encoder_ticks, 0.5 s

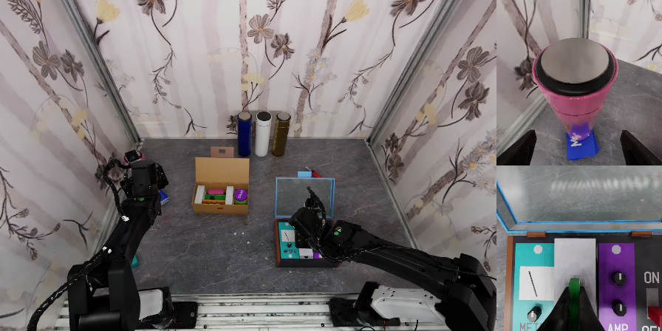R joints 49 70 43 -40 21 46, 218 -143 99, 50 3 -87, -1 -100 -4, 10. L joints 7 75 47 -4 -22 -13, 387 405 194, 76 44 -48, 50 -86 -1, 85. Camera -116 62 882, 62 -2 -78, -1 -100 1
2607,2848,2541,1589,2288,2575,10,2123,2904,2587,2002,1802,1897,85

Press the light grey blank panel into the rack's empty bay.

2605,2857,2548,1576,2286,2574,0,2123,2904,2587,2002,1803,1897,85
